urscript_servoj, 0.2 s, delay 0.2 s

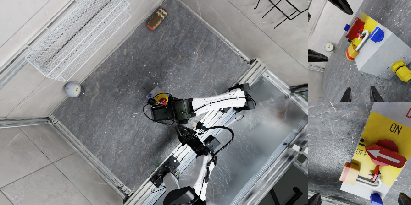R joints 55 119 117 -81 2 37, 247 37 166, 9 7 -99, 31 -95 -4, 95. L joints -94 92 45 -46 -74 -39, 141 59 126, 96 -5 -28, -26 -57 -78, 24. Camera 289 91 928, 5 -5 -100, -73 -68 0
servoj([0.9604, 2.0742, 2.0353, -1.4218, 0.0312, 0.6383]) # right
rq_move(2) # right
servoj([-1.6404, 1.6020, 0.7787, -0.7965, -1.2898, -0.6836]) # left
rq_move(191) # left

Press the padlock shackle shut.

servoj([0.9745, 2.1054, 2.0362, -1.4546, 0.0925, 1.0344]) # right
rq_move(0) # right
rq_move(192) # left
